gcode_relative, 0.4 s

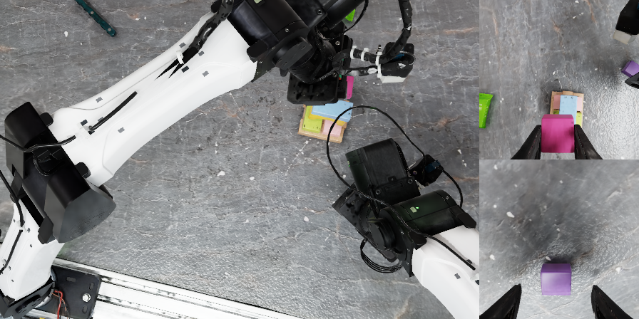R 227 -191 30, 12 -7 -99, -52 -86 0, 70. L 387 -86 149, 10 -53 -85, -99 -8 -6, 29. Camera 141 0 755, 17 4 -98, 23 -97 0

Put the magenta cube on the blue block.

T1 G91 G1 X0.2 Y-0.5 Z-8.1 A0.0 B-0.2 C0.1 S69.6
T2 G91 G1 X0.2 Y-0.6 Z-15.9 A0.0 B0.0 C-0.2 S0.0
